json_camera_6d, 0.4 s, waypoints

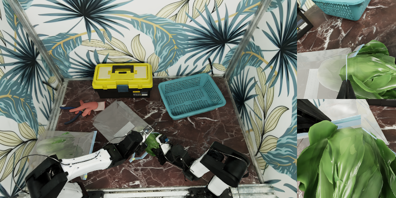R 30 257 962, -74 -22 63, 65 -46 61, 24. L -28 194 929, 41 -17 89, 70 69 -19, 1. Camera 996, 1 -56 -83
{"right": {"position": [0.030, 0.257, 0.962], "rotation": [-0.154, -0.863, -0.482, 0.651, -0.455, 0.607], "gripper": 0.024}, "left": {"position": [-0.028, 0.194, 0.929], "rotation": [0.581, -0.706, -0.404, 0.702, 0.687, -0.189], "gripper": 0.001}}

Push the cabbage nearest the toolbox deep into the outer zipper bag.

{"right": {"position": [-0.012, 0.218, 0.977], "rotation": [-0.039, -0.791, -0.610, 0.636, -0.491, 0.596], "gripper": 0.024}, "left": {"position": [-0.027, 0.195, 0.929], "rotation": [0.574, -0.712, -0.405, 0.701, 0.683, -0.206], "gripper": 0.000}}
